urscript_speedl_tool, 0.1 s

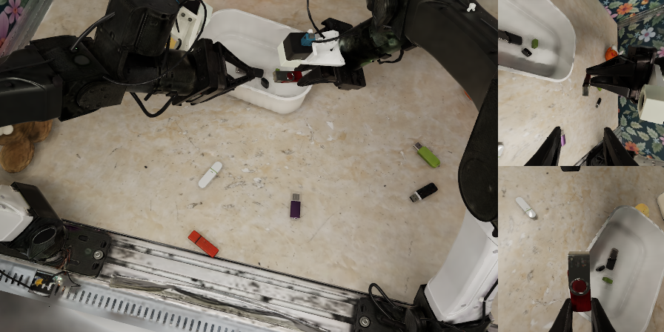R 92 593 424, -65 76 9, -17 -26 95, 17. L -16 542 381, 78 55 30, 61 -77 -17, 41. Camera 733, 0 92 40, 100 0 0

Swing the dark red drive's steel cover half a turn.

speedl(in_tool([0.001, -0.011, 0.000, 0.00, 0.01, 0.05]), a=5) # right
rq_move(255) # right
speedl(in_tool([-0.002, -0.009, 0.082, 0.00, 0.02, -0.03]), a=5) # left
rq_move(139) # left
